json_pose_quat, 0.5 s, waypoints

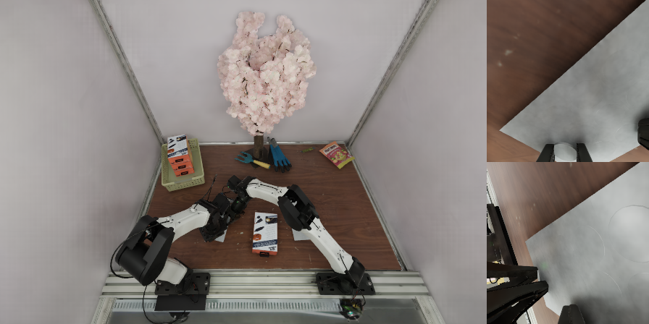R 233 160 13, -58 56 -58, 44 -38 -81, 1. L 181 198 16, 0 -1 -100, 54 -84 1, 18. Camera -120 59 887, 64 2 -77, 0 -100 -2
{"right": {"position": [0.233, 0.160, 0.013], "rotation": [0.422, -0.814, -0.360, 0.172], "gripper": 0.001}, "left": {"position": [0.181, 0.198, 0.016], "rotation": [0.005, 0.959, 0.284, -0.002], "gripper": 0.018}}

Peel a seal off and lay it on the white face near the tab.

{"right": {"position": [0.233, 0.157, 0.007], "rotation": [0.408, -0.822, -0.358, 0.173], "gripper": 0.002}, "left": {"position": [0.178, 0.200, 0.022], "rotation": [-0.003, 0.959, 0.282, -0.007], "gripper": 0.016}}
